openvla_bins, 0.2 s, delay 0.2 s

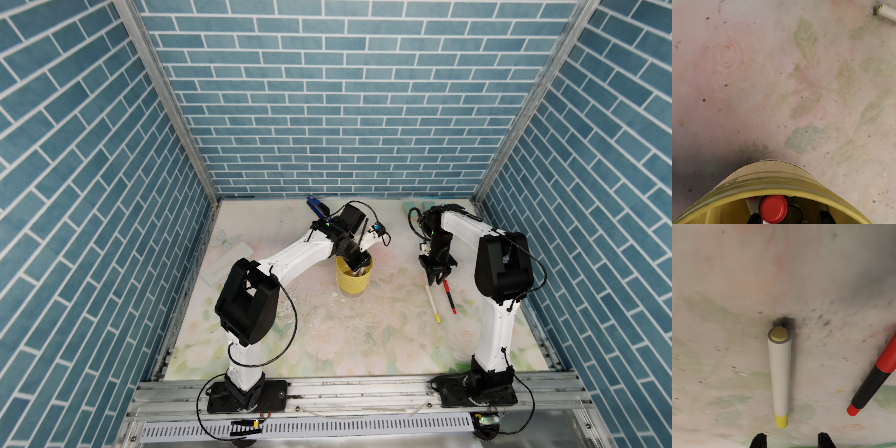R 321 188 904, 3 89 46, 99 -8 8, 23. L 88 112 855, 50 38 78, 49 62 -62, 26. Camera 876, 1 -64 -77

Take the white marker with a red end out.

128 128 128 128 128 128 65 128 129 129 128 127 128 53
